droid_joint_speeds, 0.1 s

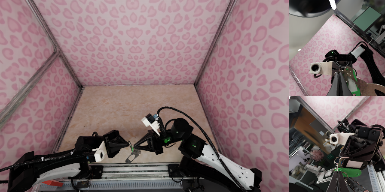R joints 55 42 47 -1 -52 48, 36 -33 381, -27 96 4, 66 22 -72, 1. L joints -61 58 23 75 39 24, 44 14 379, -24 -83 50, -71 -20 -67, 2. Camera -118 -65 885, 64 0 -77, -1 -100 -1

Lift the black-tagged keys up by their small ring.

[-0.01, -0.03, -0.63, 1.29, -0.02, 0.44, 1.00, 0.09, -0.08, -0.03, -0.19, 0.20, -0.01, 1.00]
